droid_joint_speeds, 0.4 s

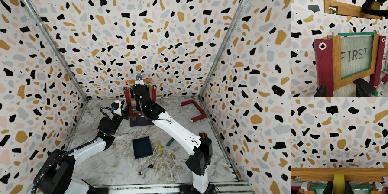R joints 44 111 114 -7 38 3, 476 9 428, 99 9 -6, 9 -100 0, 16. L joints -27 90 46 56 -2 0, 426 96 312, 88 -42 21, -43 -90 2, 40. Camera -43 -27 865, 68 0 -73, -2 -100 -2

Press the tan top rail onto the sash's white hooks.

[0.00, 0.00, -0.03, 0.03, 0.00, 0.00, 0.99, 0.00, 0.00, 0.00, 0.00, 0.00, 0.00, 0.57]
